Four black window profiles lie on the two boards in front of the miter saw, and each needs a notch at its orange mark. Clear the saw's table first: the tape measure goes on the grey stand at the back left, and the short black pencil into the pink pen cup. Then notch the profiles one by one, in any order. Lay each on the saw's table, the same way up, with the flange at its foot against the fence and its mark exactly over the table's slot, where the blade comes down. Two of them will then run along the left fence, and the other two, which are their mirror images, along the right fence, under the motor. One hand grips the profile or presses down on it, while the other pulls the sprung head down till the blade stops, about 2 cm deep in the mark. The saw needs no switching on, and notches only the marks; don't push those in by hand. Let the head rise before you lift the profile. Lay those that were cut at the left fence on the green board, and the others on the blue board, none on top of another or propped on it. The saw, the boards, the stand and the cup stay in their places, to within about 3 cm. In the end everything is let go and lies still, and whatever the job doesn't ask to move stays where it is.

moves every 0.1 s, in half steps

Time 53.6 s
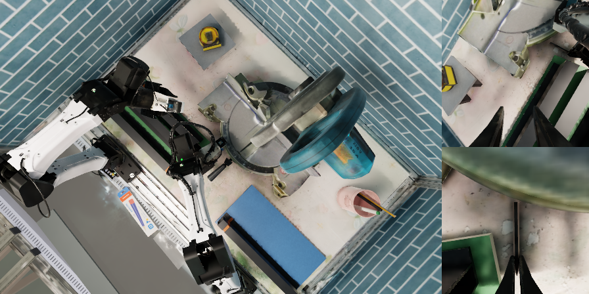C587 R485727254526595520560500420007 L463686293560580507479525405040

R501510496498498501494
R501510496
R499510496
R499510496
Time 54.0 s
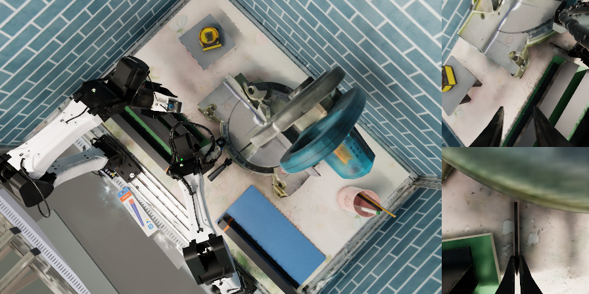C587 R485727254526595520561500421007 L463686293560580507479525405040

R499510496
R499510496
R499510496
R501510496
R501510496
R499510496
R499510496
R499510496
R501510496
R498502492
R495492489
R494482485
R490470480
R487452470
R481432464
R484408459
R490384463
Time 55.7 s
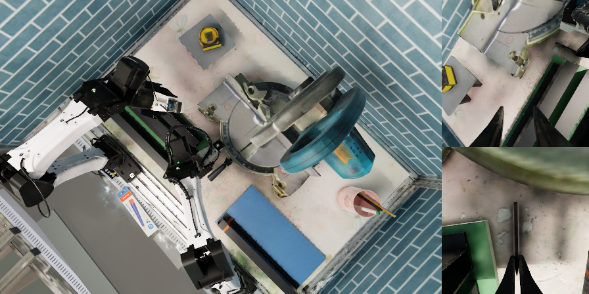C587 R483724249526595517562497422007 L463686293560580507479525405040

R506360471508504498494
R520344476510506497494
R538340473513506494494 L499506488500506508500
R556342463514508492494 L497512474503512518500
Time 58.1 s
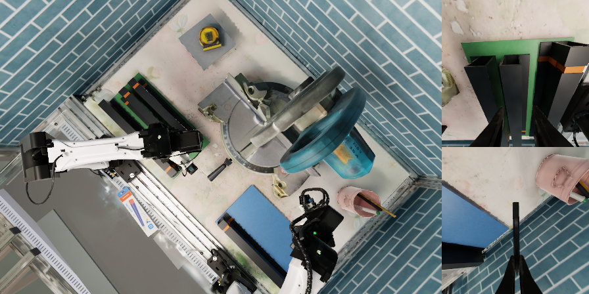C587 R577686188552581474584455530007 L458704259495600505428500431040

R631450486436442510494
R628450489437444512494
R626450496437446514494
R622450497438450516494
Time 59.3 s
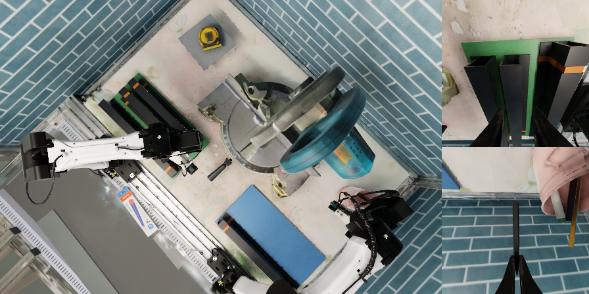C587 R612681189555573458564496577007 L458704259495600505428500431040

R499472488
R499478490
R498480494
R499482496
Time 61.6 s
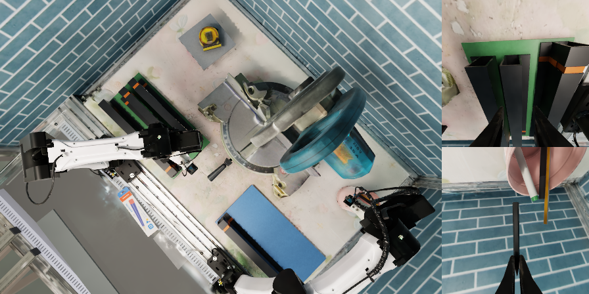C587 R622673197561570463563485576007 L458704259495600505428500431040

R544582573508498514494
R512606549500498523494
R495618533495498526494
R481620522492498529494
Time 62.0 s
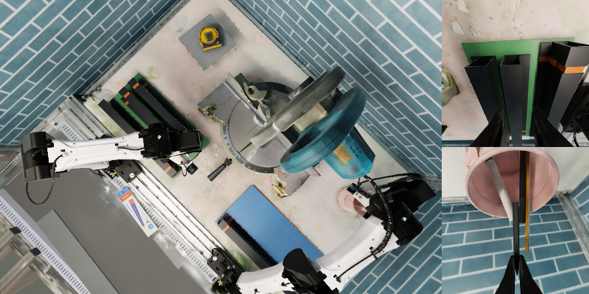C587 R626683203557574464564487576007 L458704259495600505428500431040

R480620524491498527494
R482610524492498523494
R482594524495498518494
R483576521496498514494
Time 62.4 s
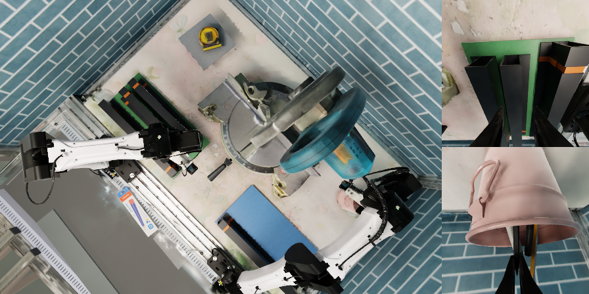C587 R625694204551577461565495576007 L458704259495600505428500431040

R485568521495498512494
R489562520497498511514
R488558518497498511511
R490548515498500509508
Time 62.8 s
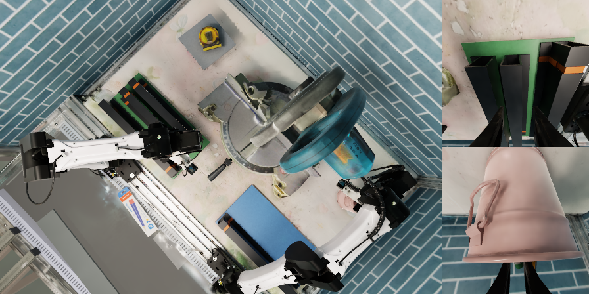C587 R625697205550577461564497576017 L458704259495600505428500431040

R490540515498500509500
R491522513502498506500
R491500507501498504500
R495462495506498498500
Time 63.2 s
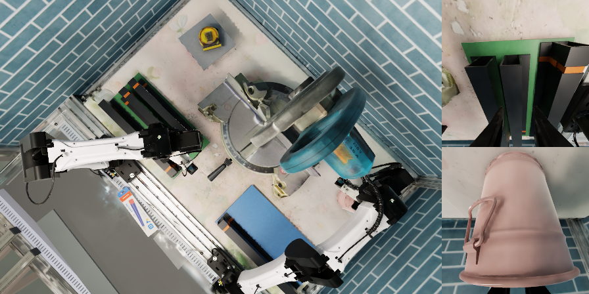C587 R625700206549578461564497576017 L458704259495600505428500431040

R499432490509498493500
R492408477510500491500
R482388466513498488500
R452400441512498490500
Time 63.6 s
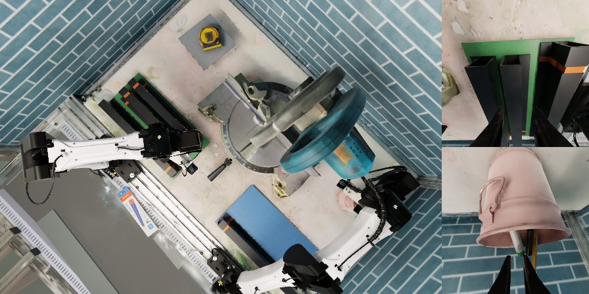C587 R622692204551578464564494576017 L458704259495600505428500431040

R431424420510498491500
R425446413510500491500
R430458420511500488500
R450468441511498488500
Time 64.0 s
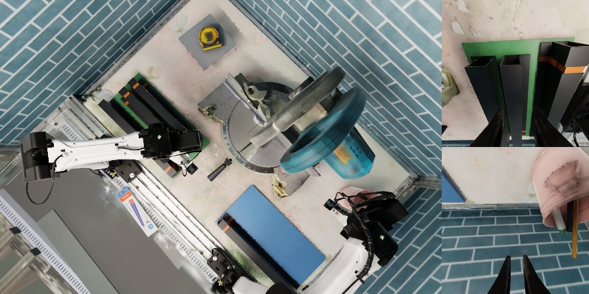C587 R607685189551578464564493576017 L458704259495600505428500431040

R463474457509498489500
R485478477508498491500
R497484488507498494500
R505486495505498495500
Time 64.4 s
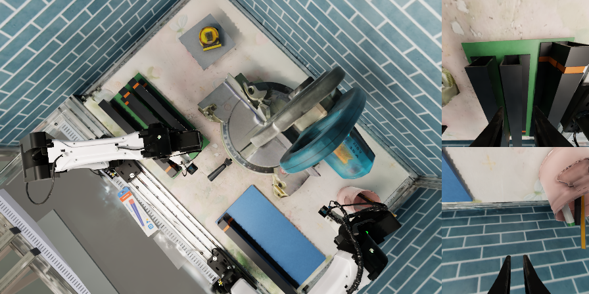C587 R604683186553578466564489576017 L458704259495600505428500431040

R502488493
R500488492
R499488490
R500488492
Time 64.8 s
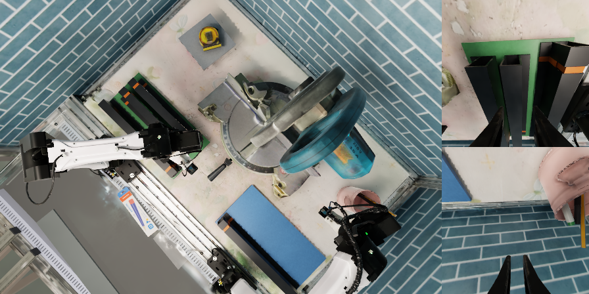C587 R604683185554577467563488576017 L458704259495600505428500431040

R501490496
R500496500
hold
hold
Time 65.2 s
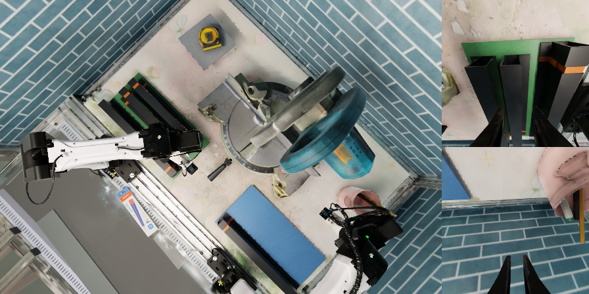C587 R604682185555577468563487577017 L458704259495600505428500431040

hold
hold
hold
R476498511516508504540 L501504504
R452494522531514506540 L502508508502498499500
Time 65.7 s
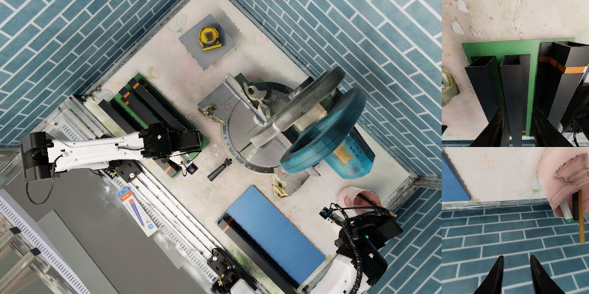C587 R604682185554578469564485575046 L458704259495600505428500431040

R411486540557526511528 L503512512
R380480555575536514508 L502518516502496499500
R350478572595544519500 L500528515
R334480582607552524500 L498536513
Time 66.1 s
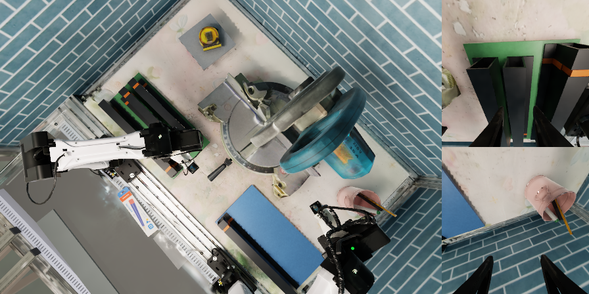C587 R586678192548587492575465556063 L459706260496600505428501430040

R329482586616558527500 L499542511
R334476595621560530500 L501544510
R340472602625562531500 L503544510
R345464606627564530500 L503544510
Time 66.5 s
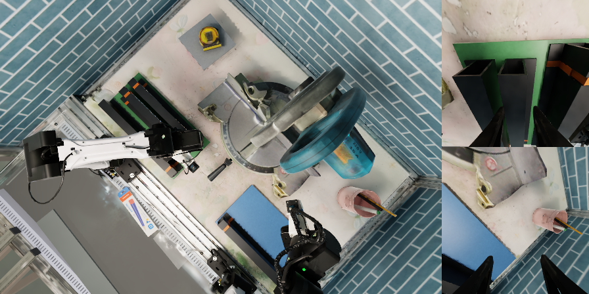C587 R557676202541586530588454514063 L459711261496600506428502430040

R350458609630564532500 L498548509
R356448609630568534500 L492554500
R375442602626570533500 L481550491493498510460
R391436593622574534500 L470544483490500515460
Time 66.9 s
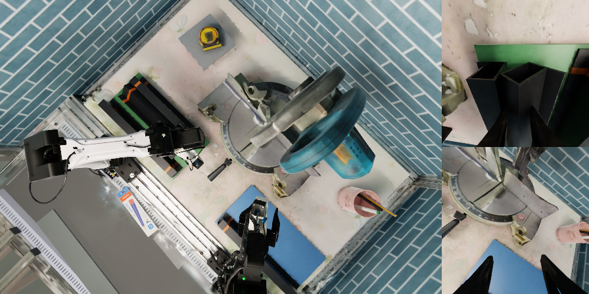C587 R528675215539566564592470476063 L463713264504599512430511430031

R426436575608570530500 L461540480489500520471
R452436559595566527500 L461538480489500520471
R490442538570554520500 L461540480489500520471
R509452524549540513500 L461540480489500520490
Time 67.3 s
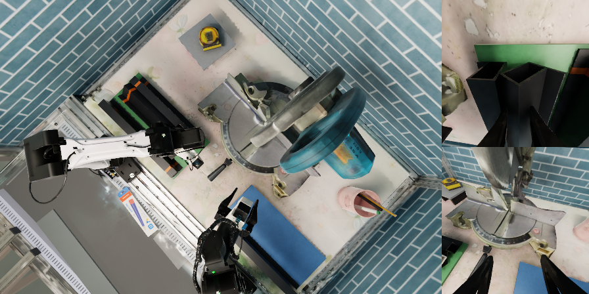C587 R517671224549546574586492449063 L463713264504599512430511430030

R516464512534528509500 L461522480489500520490
R511476509523518506500 L461502480489500520490
R505484509516512504500 L461454480490500522490
R502486508511508503500 L459410480490500522476
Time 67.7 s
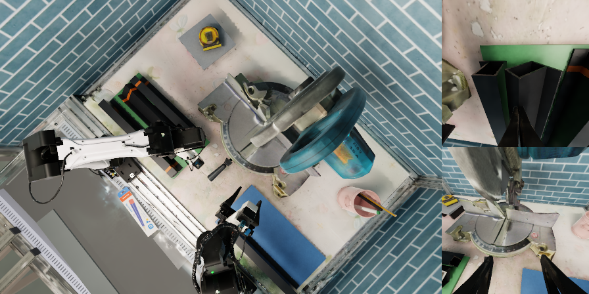C587 R518668225554540574581499442063 L464709264503599510429509430002

R500490506509506502500 L466404520492486523500
R499494504 L484406563494472516500
R499496504 L506438610497454511500
L514478637496444514500
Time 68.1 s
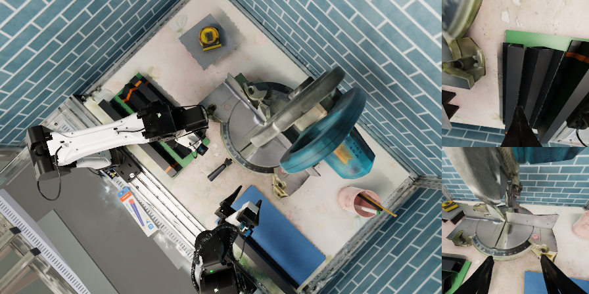C587 R518667225555538574580501440063 L466695275498600508442506419000

L522502643494434514500
L531504645494426510500
L532496636497416503500
L529494625497408503500
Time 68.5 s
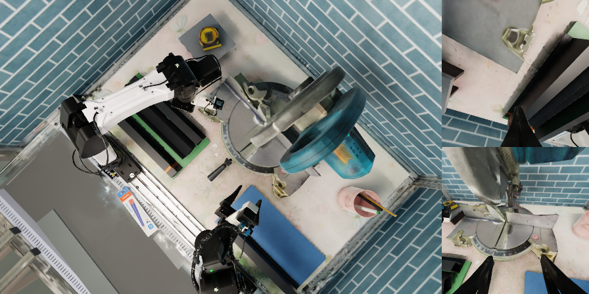C587 R518667225555538574580501440063 L474695301493600505476503403000

L519496596495402504500
L513500575493398504500
L502502543491396505500
L495502526491394505500
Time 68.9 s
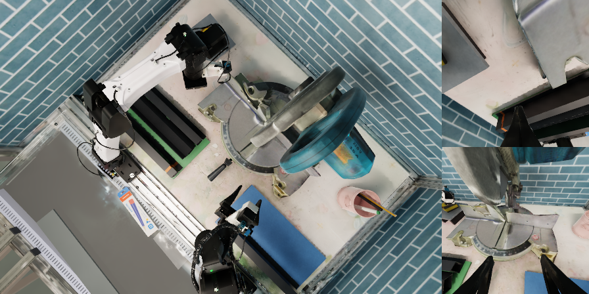C587 R518667225555538574580501440063 L479695315493600501523502403000

L491500513493392504500
L492502509493390504500
L493502506493388504500
L495504505493388504500
